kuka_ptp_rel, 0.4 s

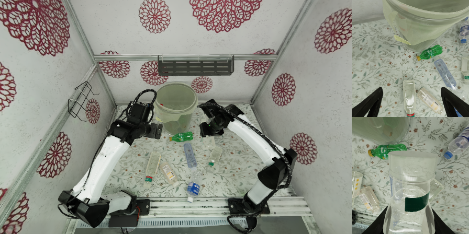R joints 33 99 102 -77 0 26, 308 -101 230, 25 15 -96, 15 -98 -11, 55. L joints -24 74 85 -64 -3 -8, 297 185 298, 58 -19 -79, -27 -96 4, 89. Camera -119 64 892, 64 0 -77, -1 -100 -1

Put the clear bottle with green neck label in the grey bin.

R: PTP_REL {A1 -1.00, A2 0.58, A3 11.02, A4 11.50, A5 2.22, A6 -7.62}
R: GRIP(14.6)
L: PTP_REL {A1 -2.08, A2 0.93, A3 -13.10, A4 -8.67, A5 2.69, A6 -4.06}
L: GRIP(88.4)
